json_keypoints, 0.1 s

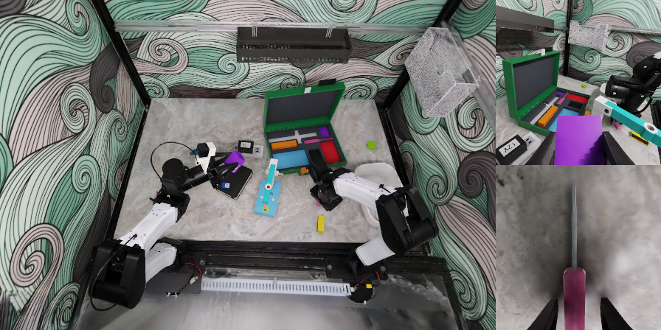R 242 -223 16, 18 -16 -97, -76 -65 -3, 40. L 269 118 251, 48 -88 2, -87 -48 12, 40. Camera -159 45 956, 50 3 -86, 3 -100 -1
{"right": {"points": [221.1, -203.5, 132.7, 264.9, -204.0, 17.1, 219.3, -242.6, 15.4]}, "left": {"points": [211.2, 223.2, 249.2, 243.1, 103.8, 254.6, 295.3, 132.5, 247.7]}}

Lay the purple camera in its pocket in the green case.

{"right": {"points": [217.4, -200.8, 158.7, 263.0, -198.3, 43.9, 218.0, -236.4, 40.4]}, "left": {"points": [240.1, 201.5, 267.9, 278.1, 85.8, 277.8, 317.1, 106.7, 263.3]}}
